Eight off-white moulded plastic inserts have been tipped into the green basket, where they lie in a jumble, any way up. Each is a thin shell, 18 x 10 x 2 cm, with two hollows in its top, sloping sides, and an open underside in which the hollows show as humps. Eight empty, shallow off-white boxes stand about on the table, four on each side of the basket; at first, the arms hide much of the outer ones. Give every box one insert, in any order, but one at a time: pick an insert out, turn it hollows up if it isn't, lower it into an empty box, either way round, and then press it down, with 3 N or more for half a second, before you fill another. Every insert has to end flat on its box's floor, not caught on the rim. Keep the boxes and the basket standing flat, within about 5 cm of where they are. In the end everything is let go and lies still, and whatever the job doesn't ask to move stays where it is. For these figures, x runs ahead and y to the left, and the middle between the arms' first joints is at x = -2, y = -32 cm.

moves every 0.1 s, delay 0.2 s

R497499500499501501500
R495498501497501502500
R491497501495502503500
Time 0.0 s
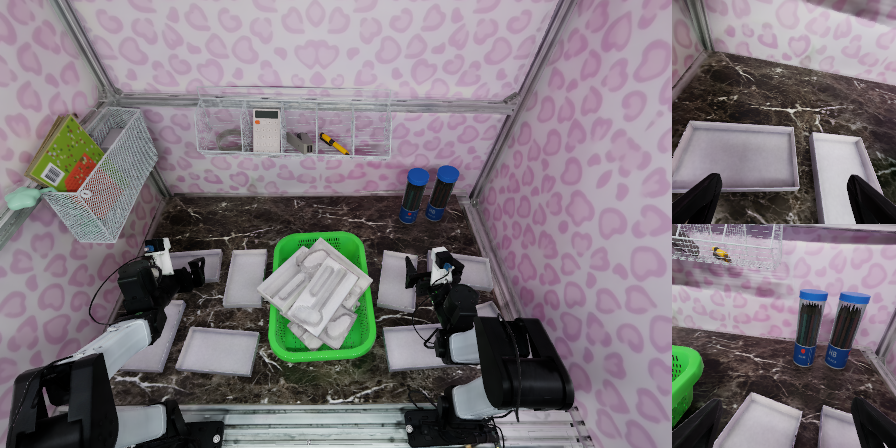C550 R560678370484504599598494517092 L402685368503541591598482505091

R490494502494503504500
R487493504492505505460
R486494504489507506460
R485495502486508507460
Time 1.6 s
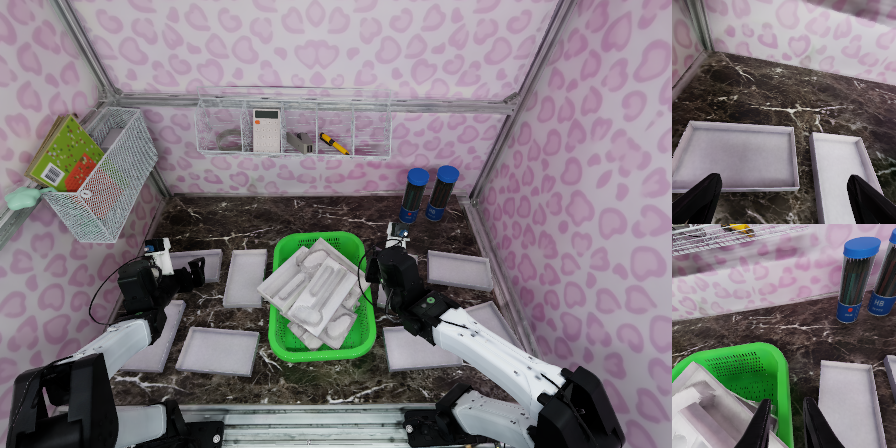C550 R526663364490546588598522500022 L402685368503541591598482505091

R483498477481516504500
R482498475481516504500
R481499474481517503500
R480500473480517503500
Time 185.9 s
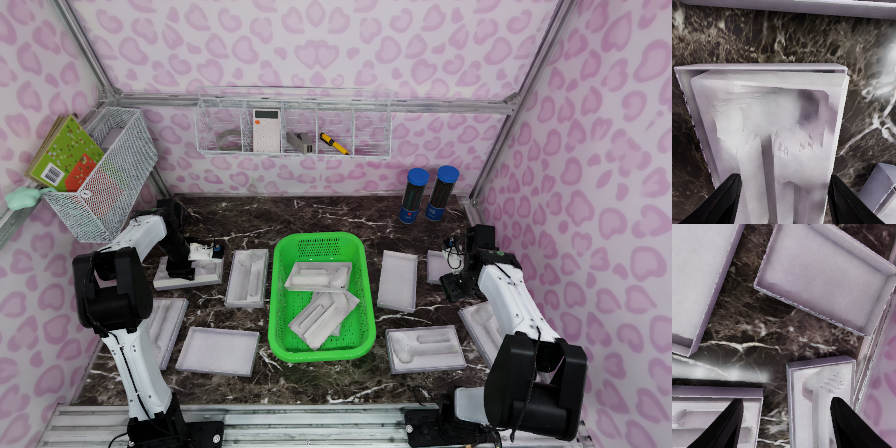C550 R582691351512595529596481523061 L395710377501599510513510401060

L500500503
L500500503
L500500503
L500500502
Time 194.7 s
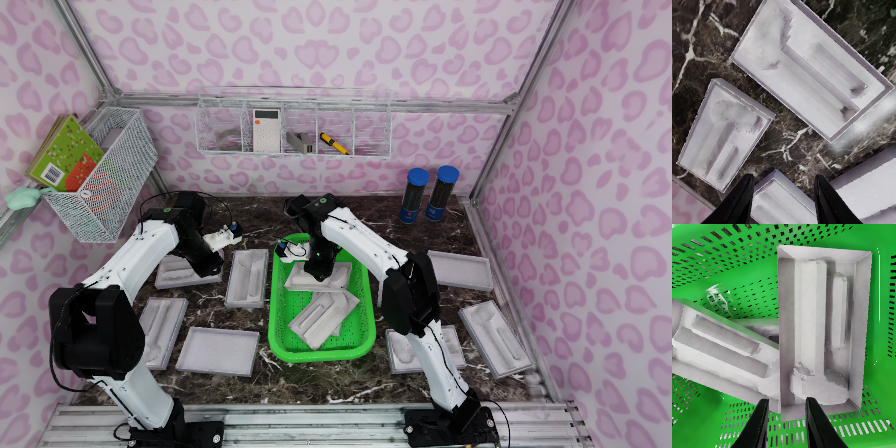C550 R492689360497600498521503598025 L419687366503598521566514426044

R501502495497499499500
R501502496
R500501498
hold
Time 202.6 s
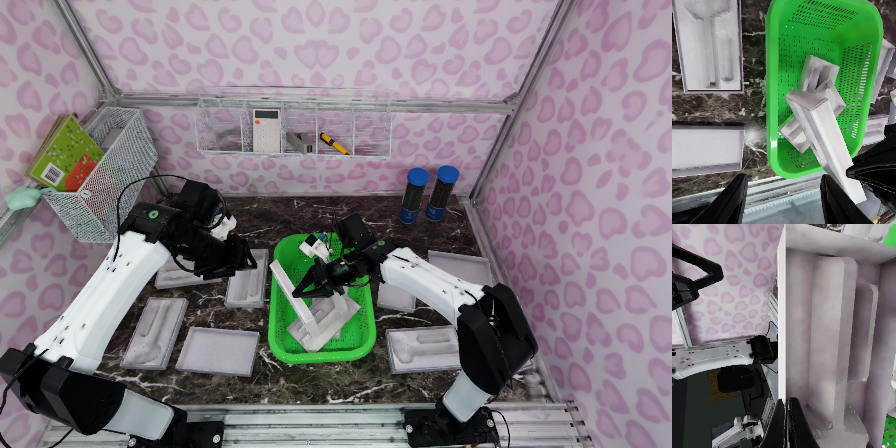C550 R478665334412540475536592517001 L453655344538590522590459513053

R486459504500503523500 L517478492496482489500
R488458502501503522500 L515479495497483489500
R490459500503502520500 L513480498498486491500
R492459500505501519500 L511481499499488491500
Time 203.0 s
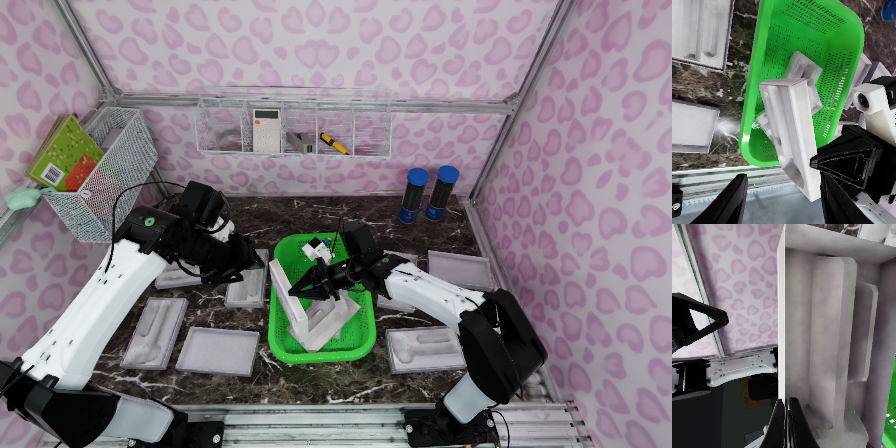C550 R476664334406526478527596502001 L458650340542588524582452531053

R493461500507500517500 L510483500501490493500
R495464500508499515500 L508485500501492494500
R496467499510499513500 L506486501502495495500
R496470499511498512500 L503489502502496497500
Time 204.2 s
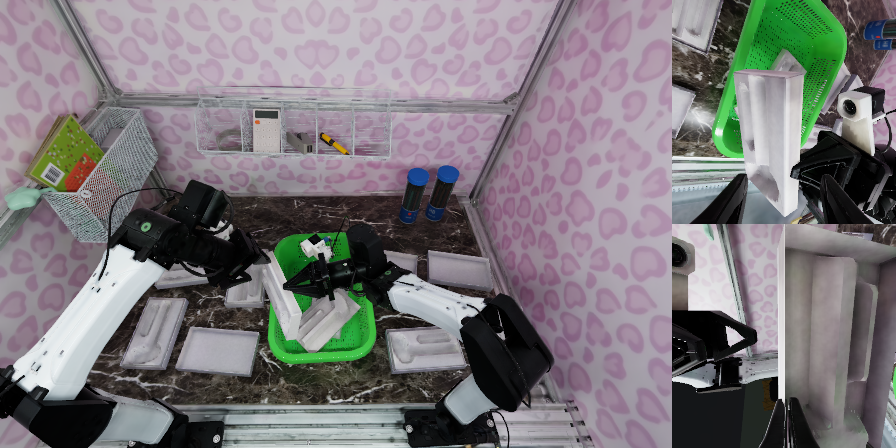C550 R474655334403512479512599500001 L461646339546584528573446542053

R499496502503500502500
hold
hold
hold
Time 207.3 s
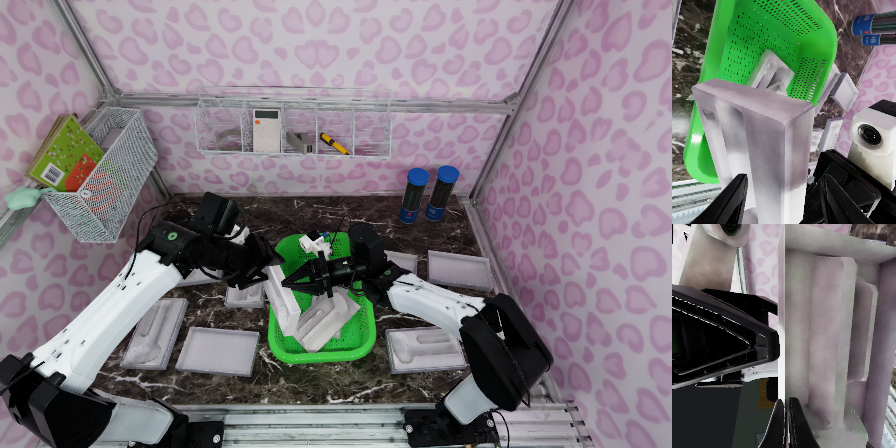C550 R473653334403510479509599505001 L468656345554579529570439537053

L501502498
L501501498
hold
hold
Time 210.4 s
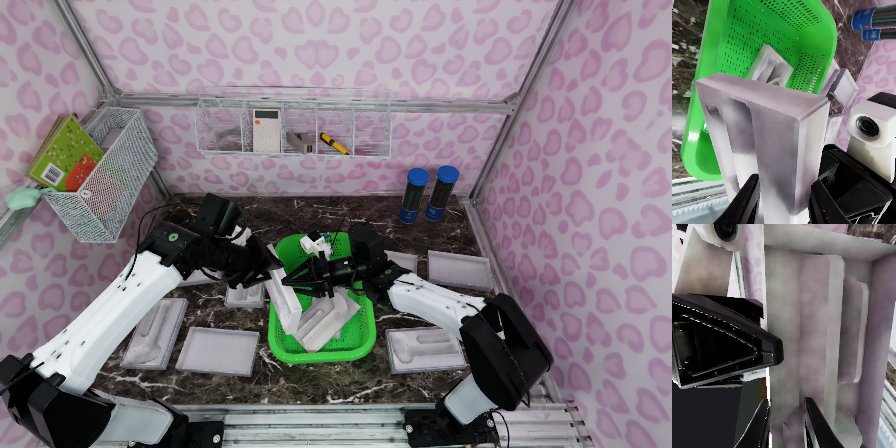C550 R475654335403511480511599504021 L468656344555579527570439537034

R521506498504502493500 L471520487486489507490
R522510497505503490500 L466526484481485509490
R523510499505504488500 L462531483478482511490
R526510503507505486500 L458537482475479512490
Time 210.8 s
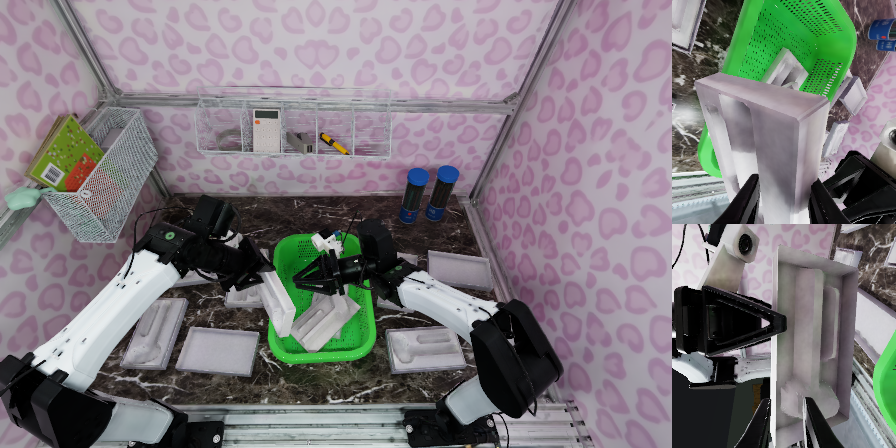C550 R481656336403518483517598506021 L462660343550583524568445549034

R528509504508505485500 L456542481473478514490
R532512504508506482500 L455543480471477514490
R535514503508506480500 L455541478471477514490
R541516503509506476500 L455540477471477514490
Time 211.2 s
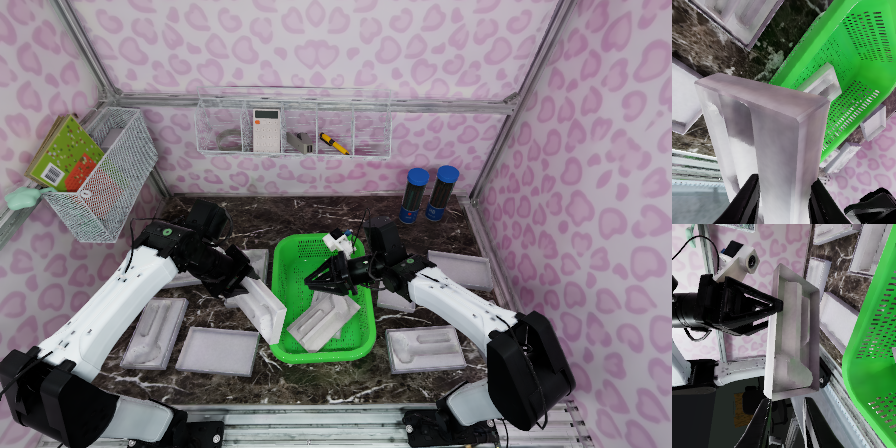C550 R488659338406532490531594512021 L451669341538591514560464571034

R546516504509507473500 L455539475471478515490
R552517504510506470500 L456538474471478515490
R557518503510506468500 L456538472471478514490
R561518503509505467500 L459537472472479513490
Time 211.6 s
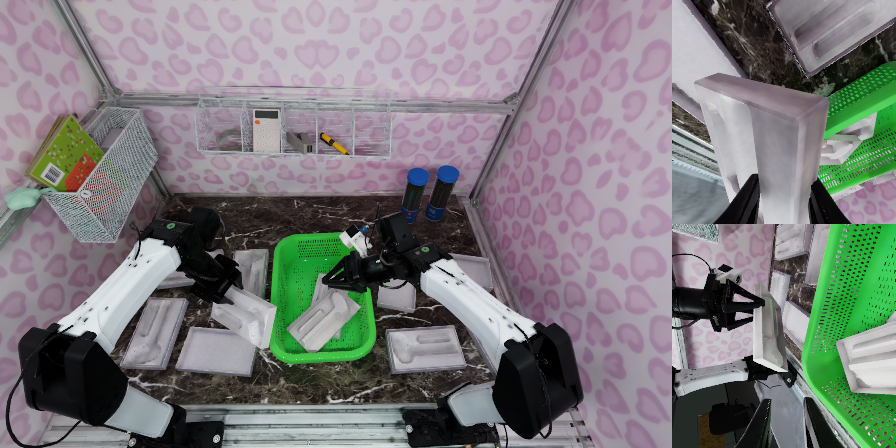C550 R499662341415553501553583519021 L439680339526596499544489589034

R562517503509505466500 L462535472473481512490
R564514504509505466500 L468532474476484511490
R564512504509504466500 L472529474478486510490
R566510505509505466500 L477522476482489508490
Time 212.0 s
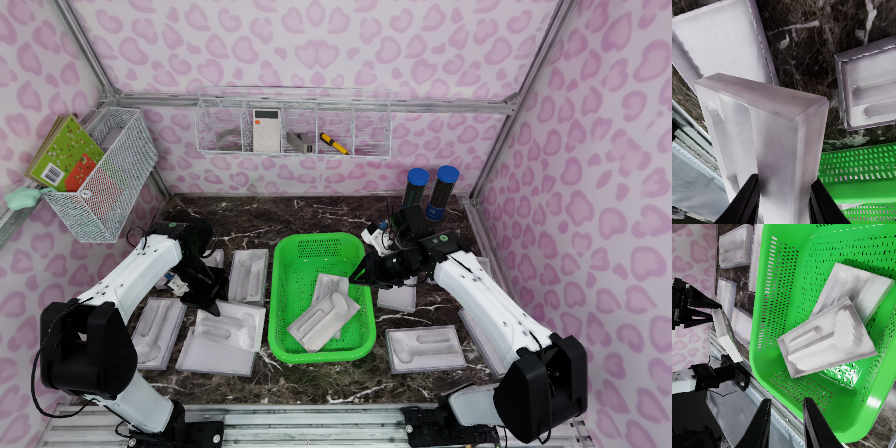C550 R516667344437576512577560523021 L429692336519597483526512596034

R566508505509504466500 L481517478485491507490
R562506505508504468500 L487510482488495505490
R558504506507504470500 L491505483490497504490
R550501505506504474500 L493502484492498503490
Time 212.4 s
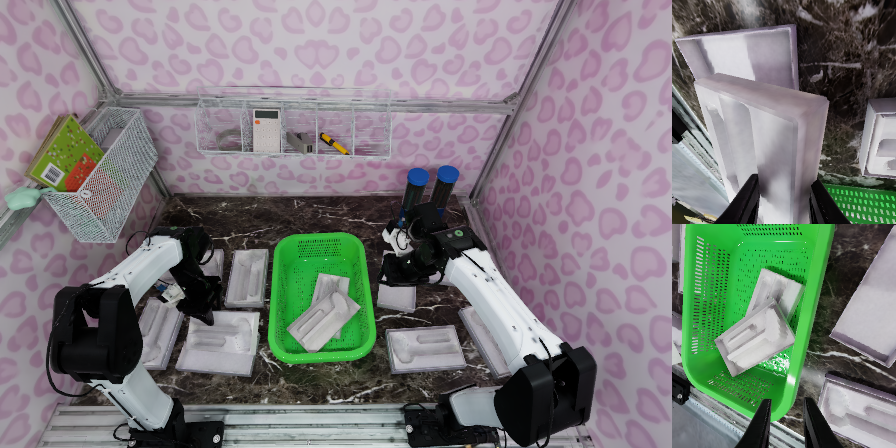C550 R533670347464591522592530524021 L424698334517595475516523596034

R544500505506504478500 L493501484492498503490
R535497503505503483500 L493501484492499503490
R529497502504503487500 L493500483492499503490
R519497500502503491500 L494500483492499503490
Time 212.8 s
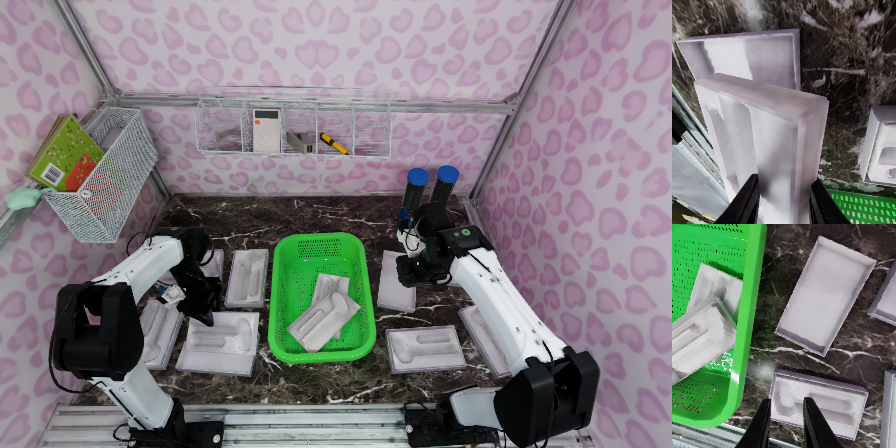C550 R545671349485595528597508524021 L424698334516595474515523596034

R513498498501502495500 L496500485493499502490
R509498497501502497500 L498499490496500501490
R506498497 L499499495
R506498497 L500499498
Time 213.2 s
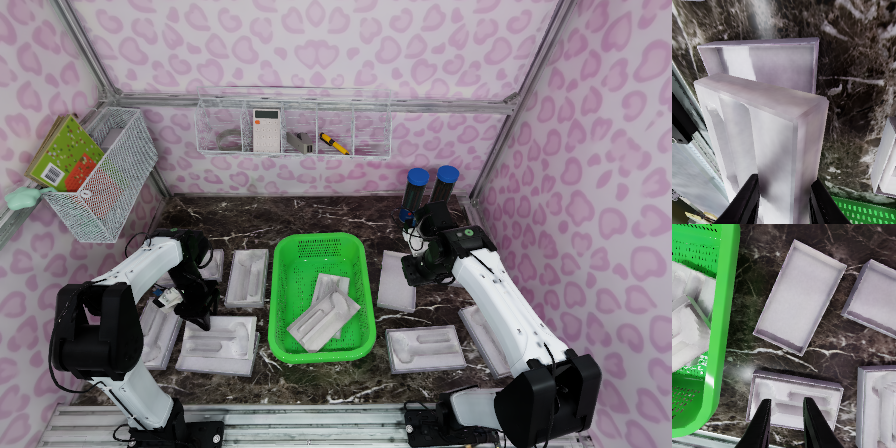C550 R549671350492595530597501524021 L423699331514594469514529595034

R505498497
R504499497
R503500497
R502501498
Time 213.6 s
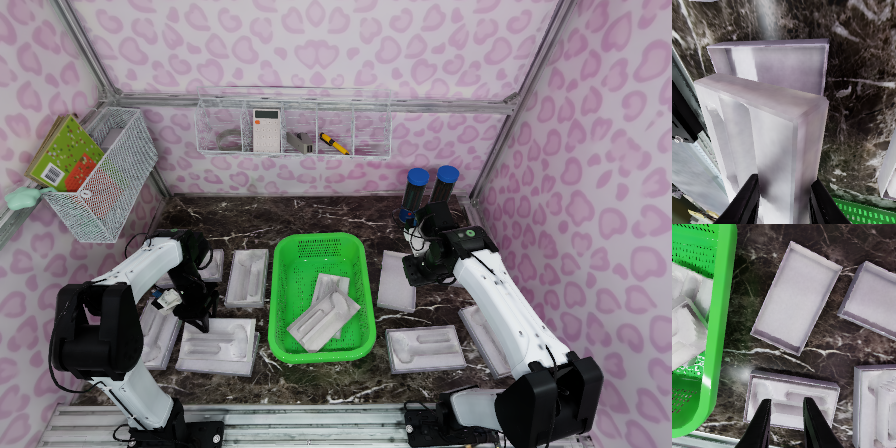C550 R550670349493595532597499524021 L422699330514594468514530594034

R501501498
R500502499
hold
hold
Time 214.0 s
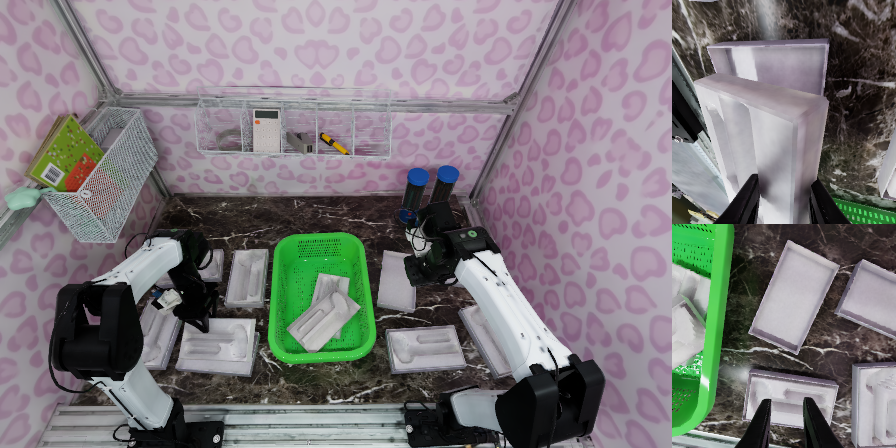C550 R550670349493595531597499523021 L422699330514594468514530594034

hold
hold
hold
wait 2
L499507501501498501490
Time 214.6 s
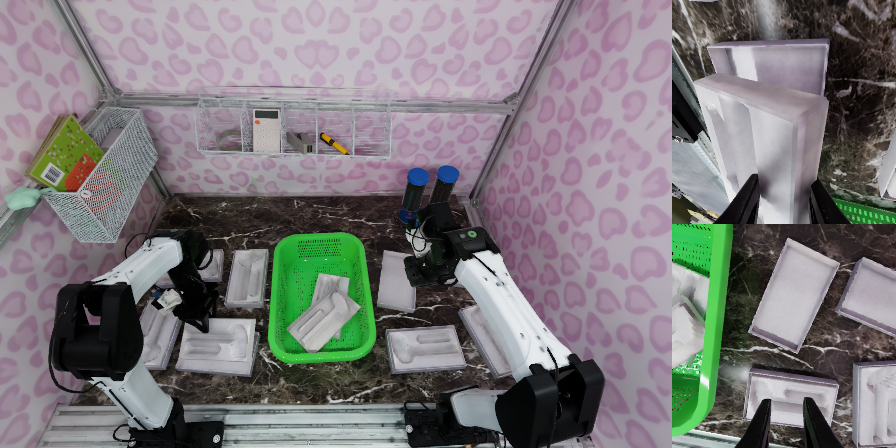C550 R550671349493595531597499522021 L422699330514594468514530594034

L497513501501497503490
L497512501502497503490
L495511503502497504490
L494511503502498504490
L494510502502498505490
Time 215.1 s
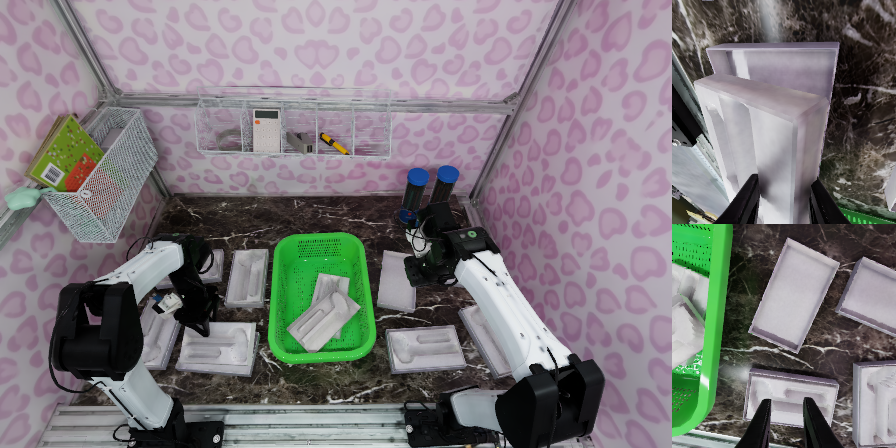C550 R550671349493595531597499522021 L422702328513593467512532594034

L494510501502498505490
L493508501501498505490
L493507501501499505490
L492506501501499506490
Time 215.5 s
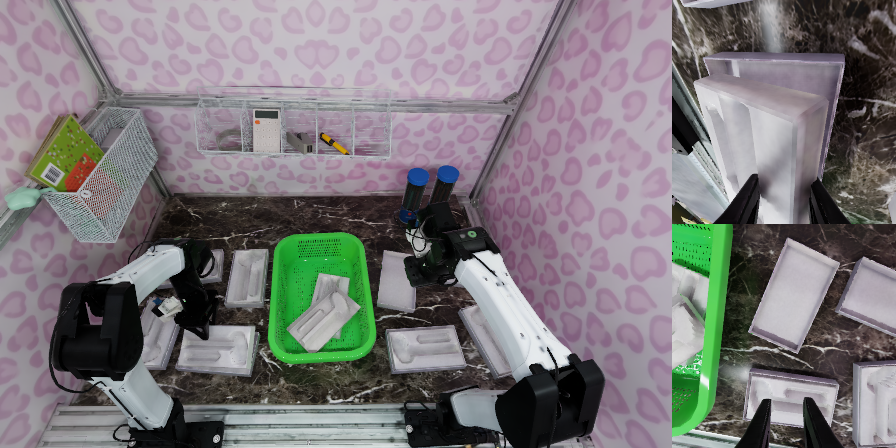C550 R550671349493595531597499522021 L421705327511594467511532594034

L493505501501499505490
L495504502501499504490
L496502503501499503490
L497502503
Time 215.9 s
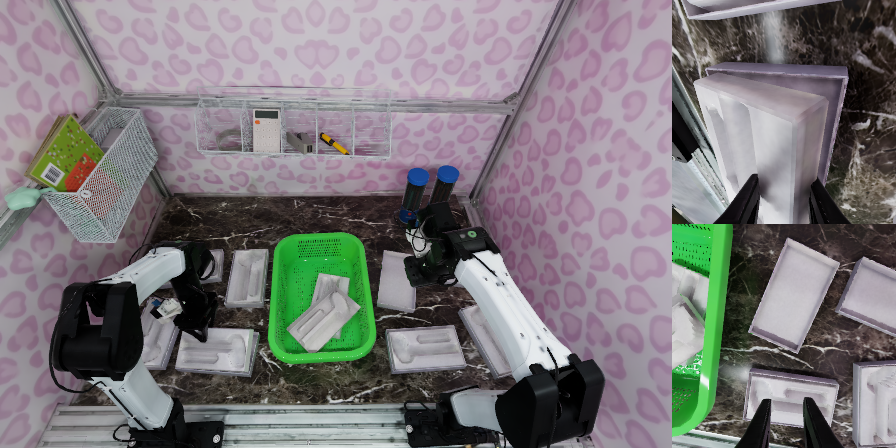C550 R550671349493595531597499522021 L419706327507594466510533594034

L498501502
L498501502
L499501502
L499501502
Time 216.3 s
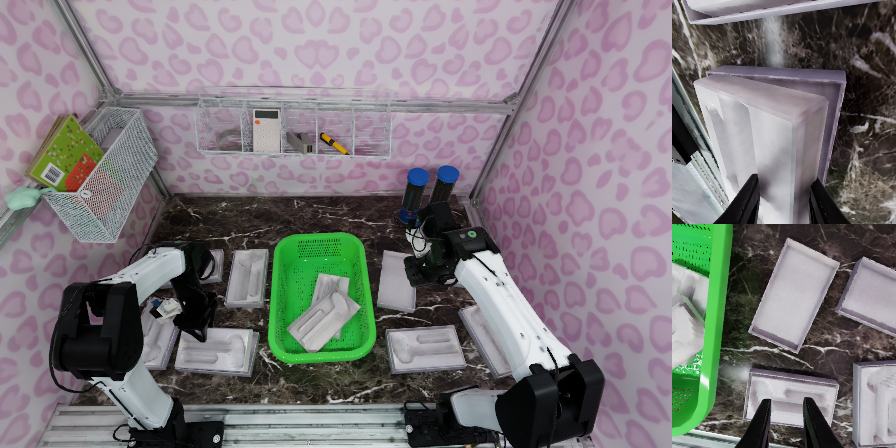C550 R550671349493595531597499522021 L419706327506594467510532594034

hold
hold
hold
L499502500
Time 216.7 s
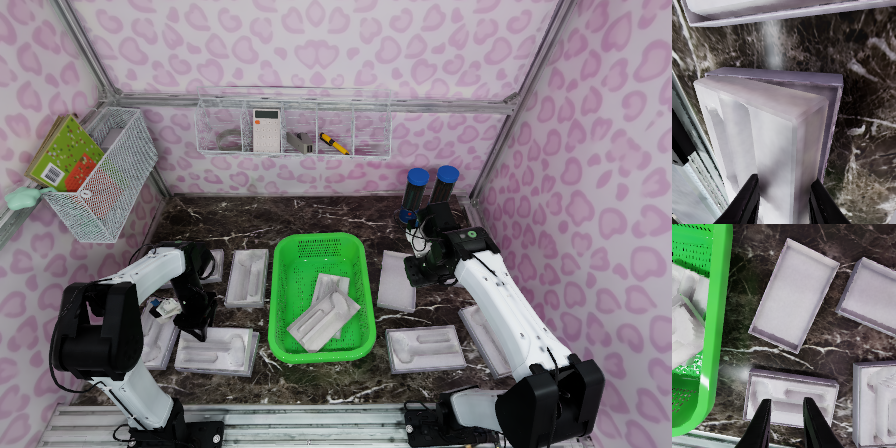C550 R550671349493595531597499522021 L419706327506594467509532594034

L498503499500500501490
L498507498
L497509498501500502490
L498511498499500502490
L499510499498500502490
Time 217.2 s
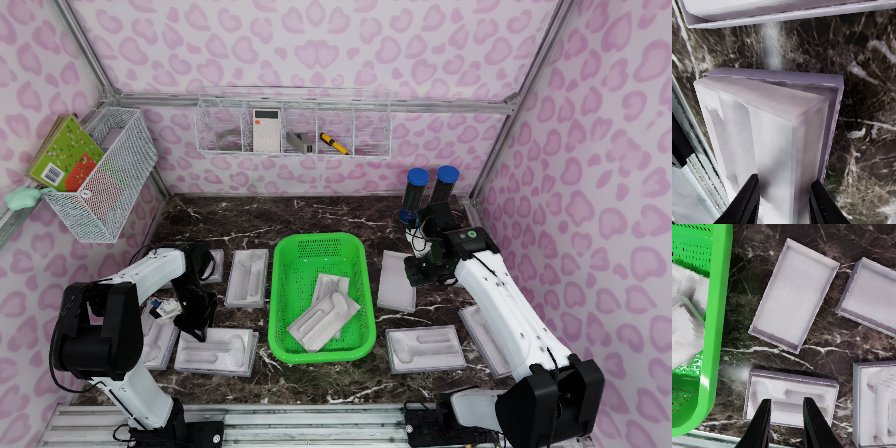C550 R550671349493595531597499522021 L418708327505594467508532594034

L500511499497501501490
L500509498497501501490
L501508497496501501490
L502507497496501502490
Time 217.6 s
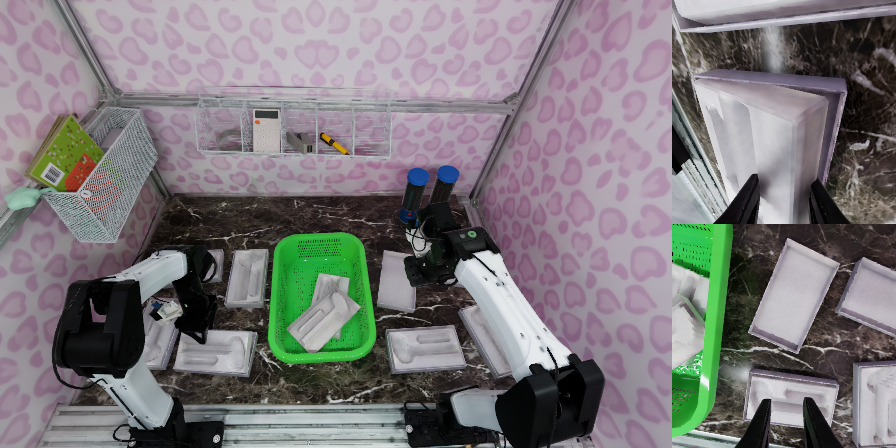C550 R550671349493595531597499522021 L418710327504594466507533594034

L502508497496501503490
L504508498497501503490
L504506499
L504504501500500502490
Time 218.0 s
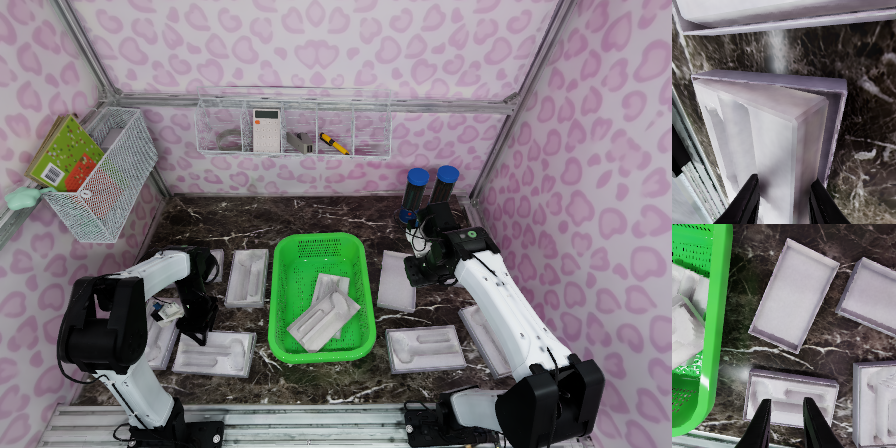C550 R550671349493595531597499522021 L418711326500593464506536593034

L504504501
L503503501
L503503500
L503503500
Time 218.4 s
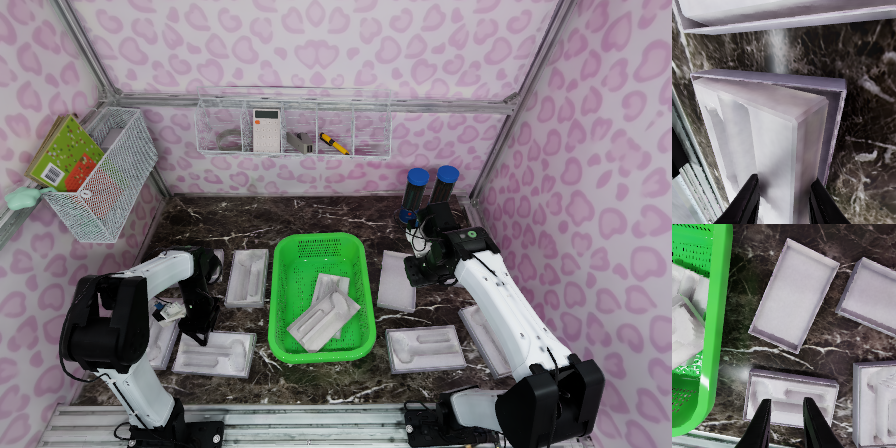C550 R550671349493595531597499522021 L418711326499593464506536593034

L503503500
L503503500
L502503500
L502503500
L501503500
L501503500
L501500500503500499490
L501496499507500499490
L501494499509500499490
L501491502511500499490
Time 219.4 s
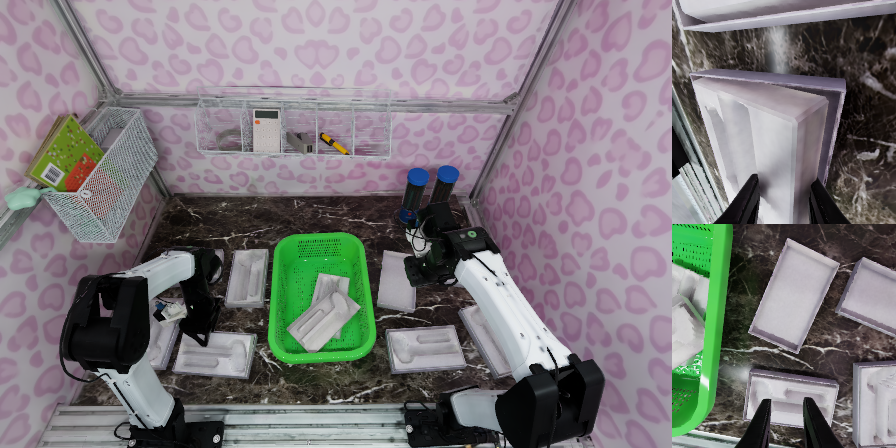C550 R550671349493595531597499522021 L418712325498593464506536593034

L500492506510500499527
L500493507507500499527
L500492507505500499524
L500490504504500499500
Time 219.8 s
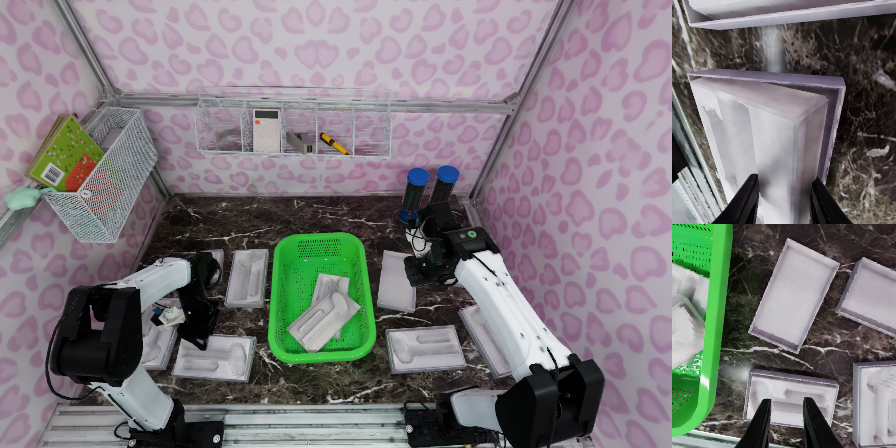C550 R550671349493595531597499522021 L418711325499596470506530595059

L500490502
L500490502
L500490502
L500490501
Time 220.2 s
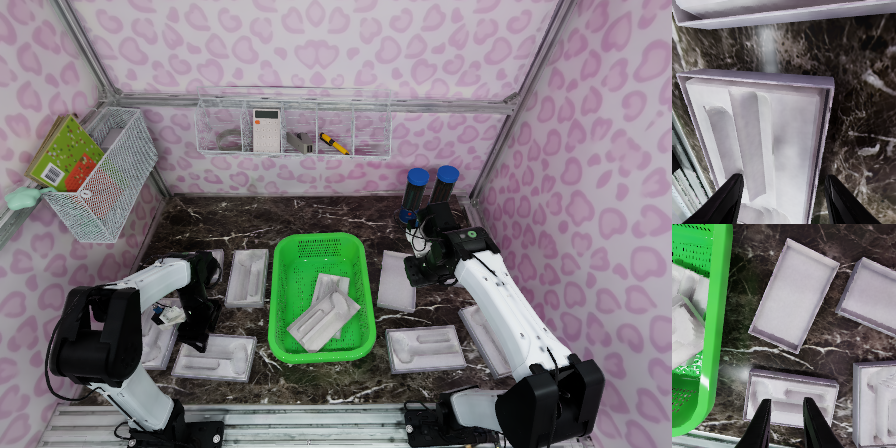C550 R550671349493595531597499522021 L419711325499596471505529596059

L500490501
L500491501
L500494499
L500496498
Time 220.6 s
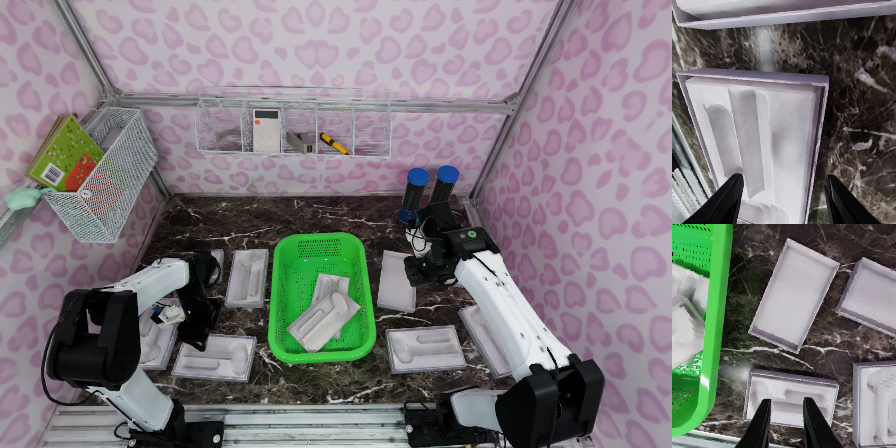C550 R550671349493595531597499522021 L419710326499597475505525597059

L500497499
L500498500
L500498501
hold
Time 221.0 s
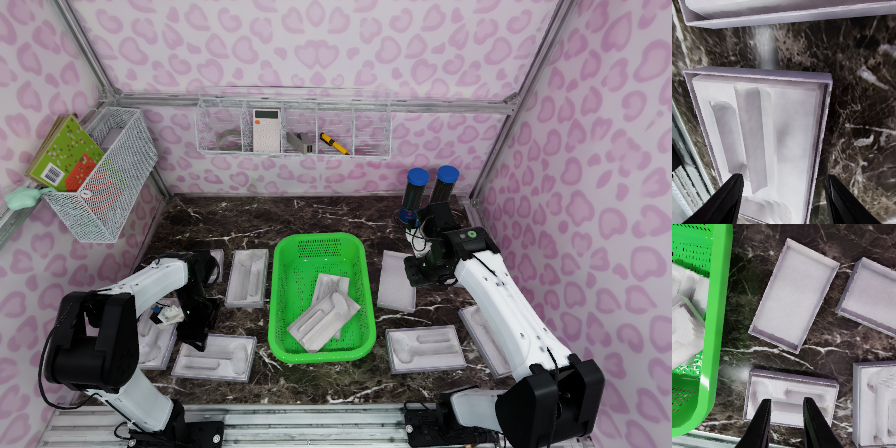C550 R550671349493595531597499522021 L419709325499596474505526596059

hold
hold
hold
hold
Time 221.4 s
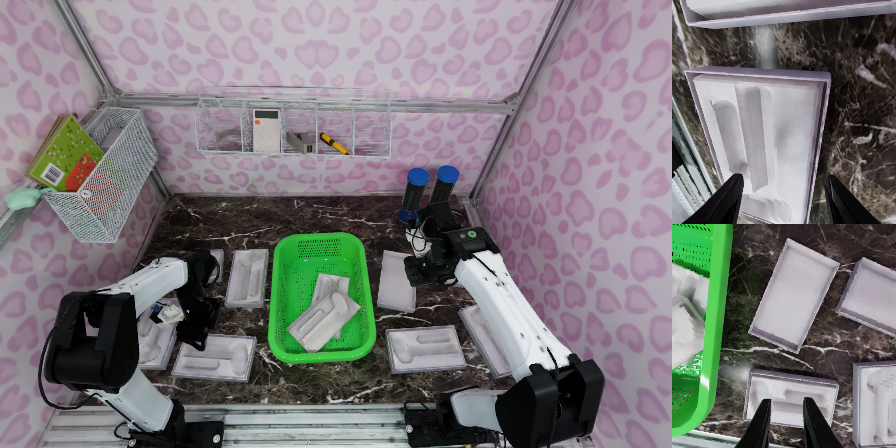C550 R550671349493595531597499522021 L419709325500596473506527596059

L499500495500500500474
L499500490500500500474
L499504488500500500486
L500510486
L500512489
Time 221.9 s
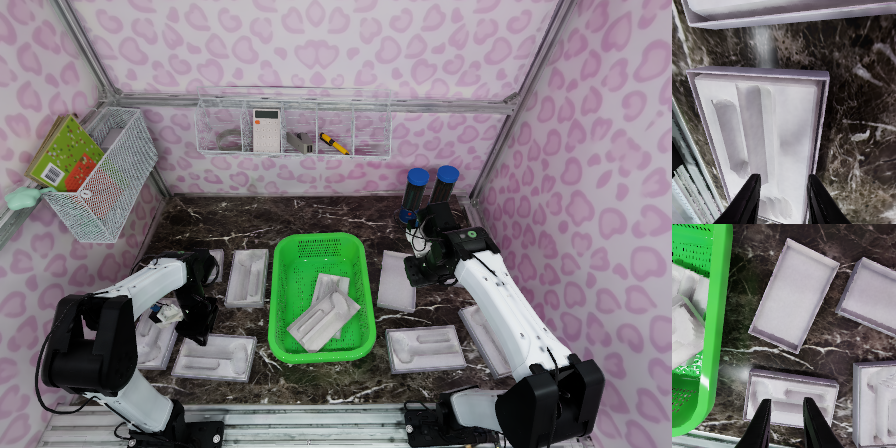C550 R550671349493595531597499522021 L419708324500597475506525597034

L500513495
L500513499
L500515500
L500516500
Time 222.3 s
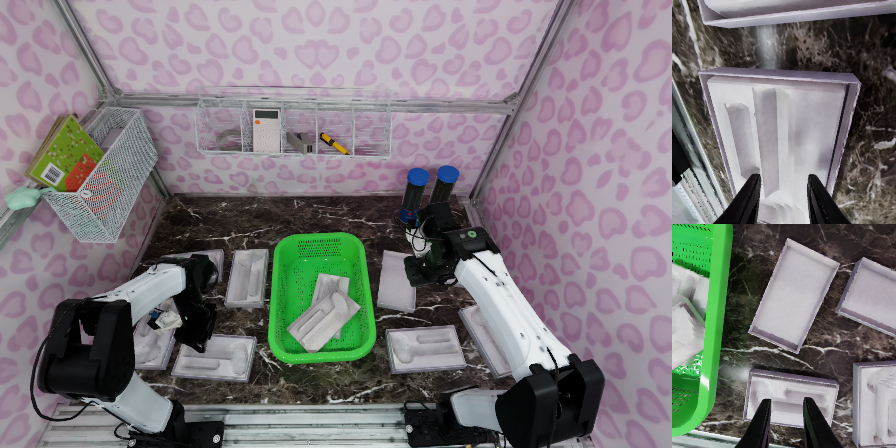C550 R550671349493595531597499522021 L419710322500596474506526596034

L500515500
L500512500
L500511498
L500511497
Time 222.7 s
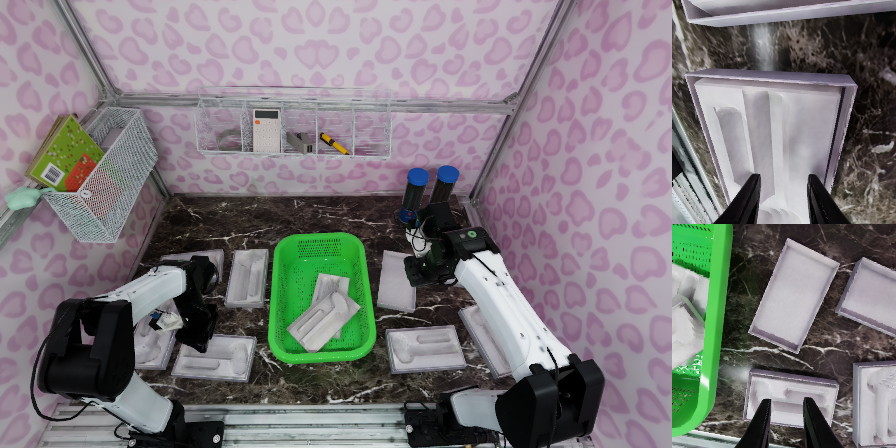C550 R550671349493595531597499522021 L419711323500597476506524597034

L500511496
L500510496
L500508497
L500507497
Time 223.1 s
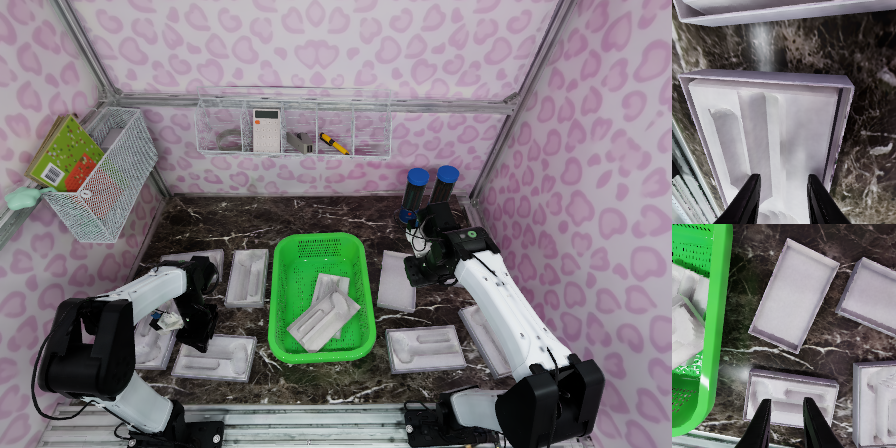C550 R550671349493595531597499522021 L419712323500597475506525597034

L500507497
L500506498
L500506497
L500506497
L500506497
L500506498
L500506497
L500506497
L500506497
L500509497
L500512498
L500514498
L500514497
L500514497
L500514497
L500514498
L500513497
L500513498
L500513497
L500514497
L500514497
L500513497
L500513498
L500513497
L500513497
L500513498
L500502499
L501491501
L501482501497500500500
L501472501496500500500
L507469504496506499491
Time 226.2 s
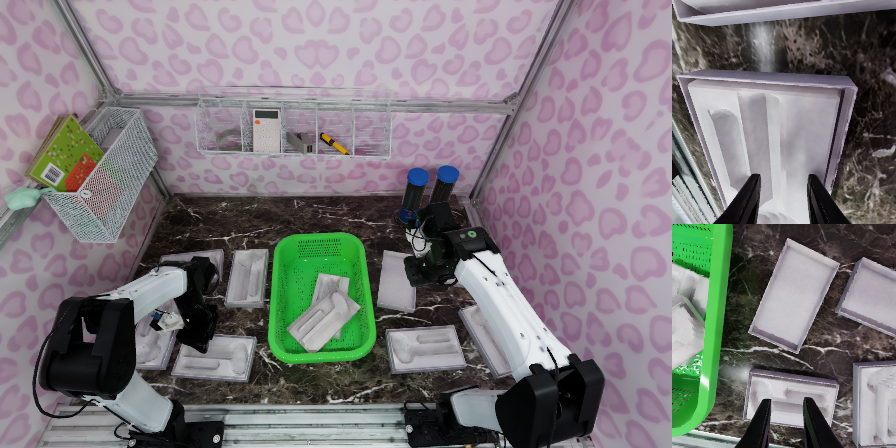C550 R550671349493595531597499522021 L419711323500597475506525597034

L513470503497512498491
L522474506497521497494
L528476508498527495500
L531478511499530495500
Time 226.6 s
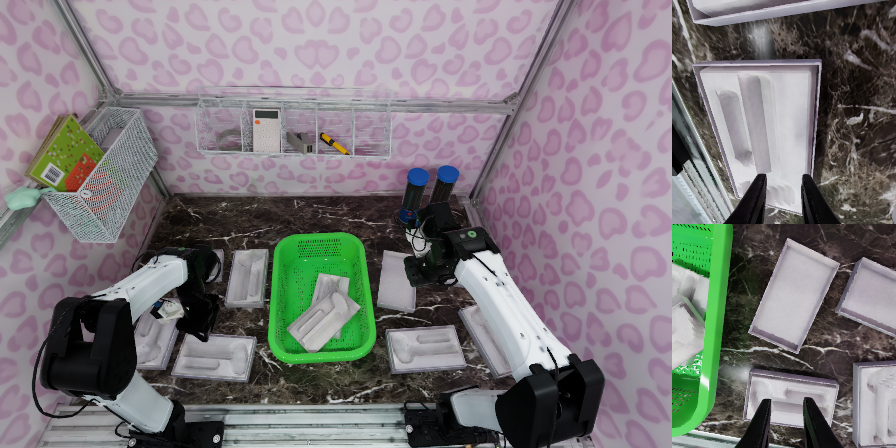C550 R550671349493595531597499522022 L422703327499597476516524596025

L532478512500531494500
L532478512500532494500
L532478513500533494500
L532479512500533495500
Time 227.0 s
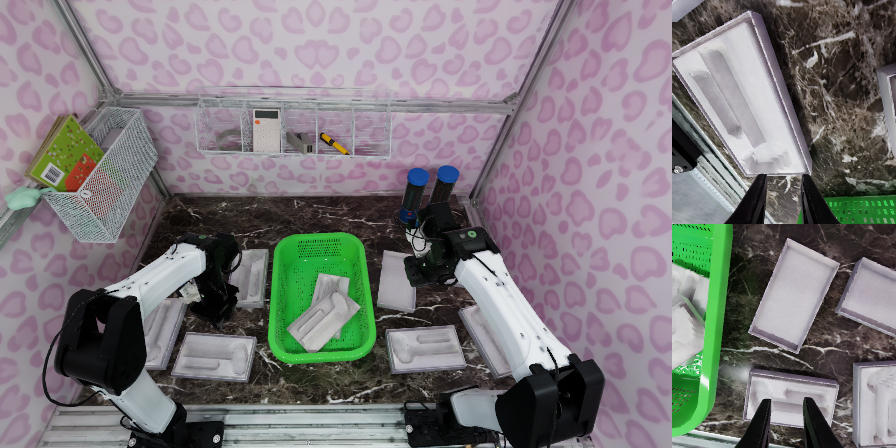C550 R550671349493595531597499522022 L433697332497598479546520586025

L532480512501533495500
L532481512501533495500
L532481512502533495500
L533481512502534495500
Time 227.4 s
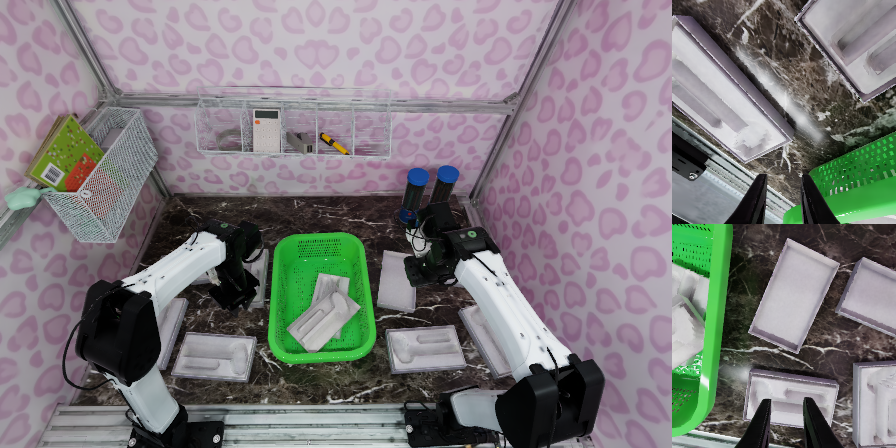C550 R550671349493595531597499522022 L445692338496598483573515566025

L534481511502534495500
L534482511502534495500
L533484511503534494500
L533486510503534494500
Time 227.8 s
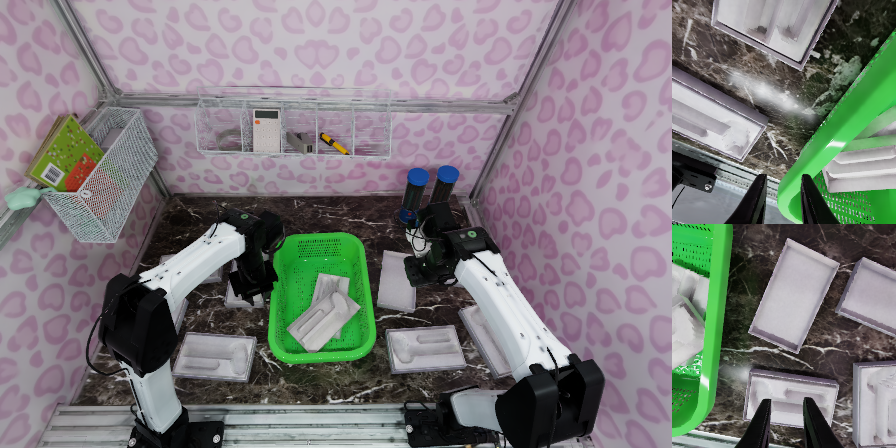C550 R550671349493595531597499522022 L456687343497599488592508539025

L533487510503535494500
L535489511503535495500
L535491511503535495500
L535494511503535494500
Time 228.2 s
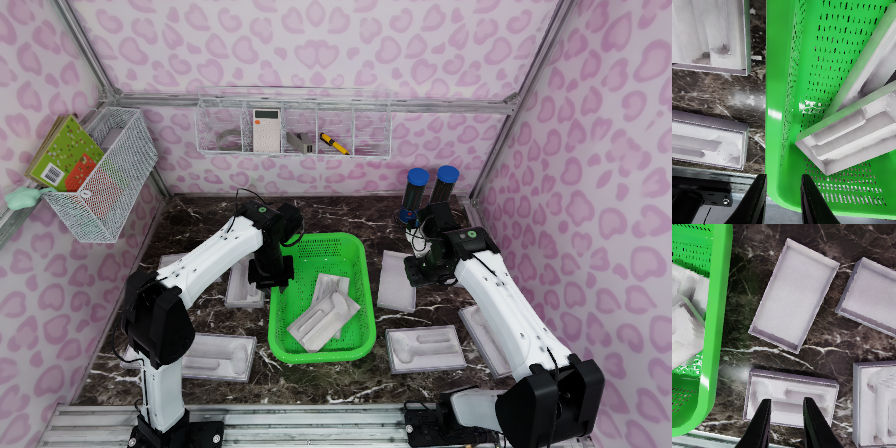C550 R550671349493595531597499522022 L467683346500600492600501506025

L535496510503535494500
L534503511503535494500
L534509511503535494500
L530520510501533495500
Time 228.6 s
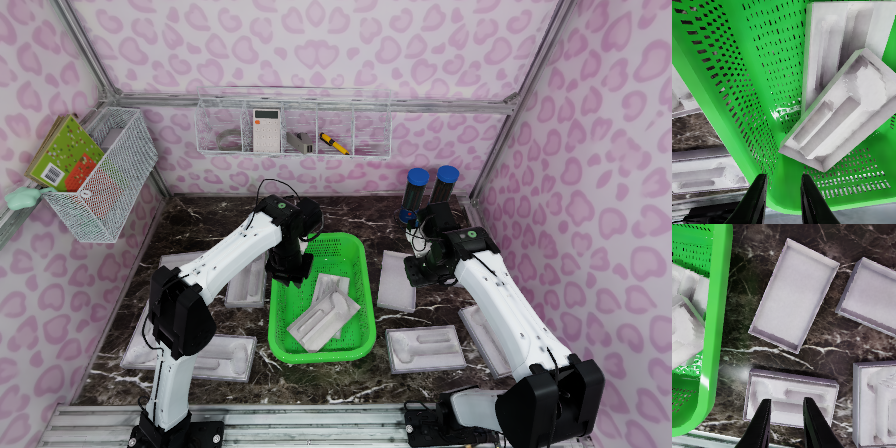C550 R550671349493595531597499522022 L478683350502600495596496472025

L528527510501531495500
L524529511501527495500
L522527511502524494500
L519521510502519494500
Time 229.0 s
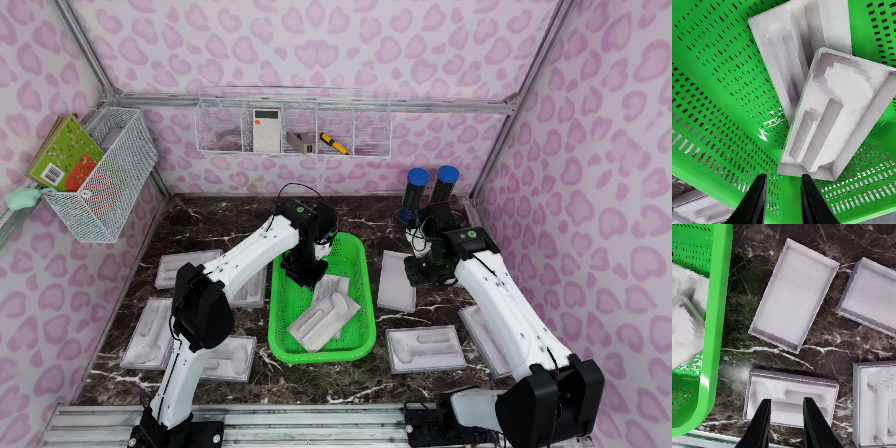C550 R550671349493595531597499522022 L484692352502600491584493446025

L517517508502515495500
L513511505502510496500
L511506504501506497500
L509502503501504497500
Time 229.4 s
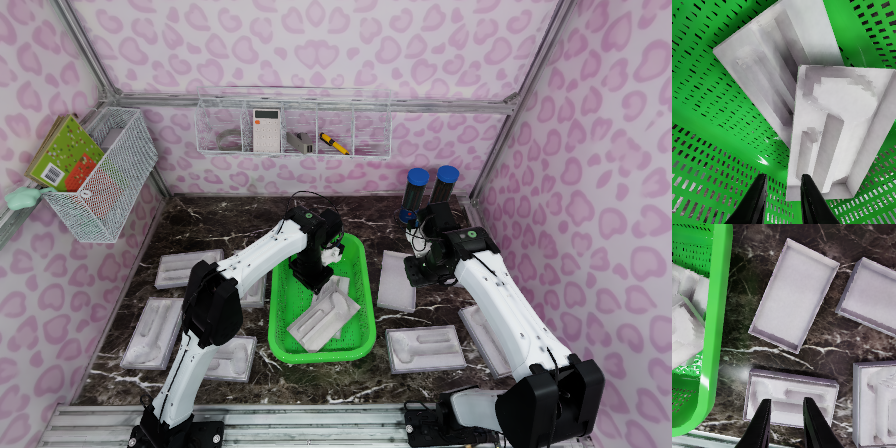C550 R550671349493595531597499522022 L487698354503599490574491433025

L508501503501502497500
L508499503502502497500
L508498503502501497500
L507499503502501497500
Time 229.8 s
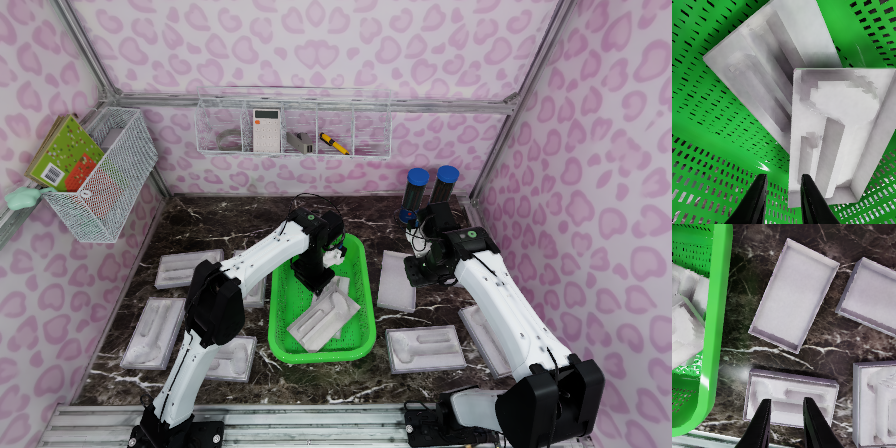C550 R550671349493595531597499522022 L488699354503599490573491432025

L505499502
L504499502
L501499501
hold
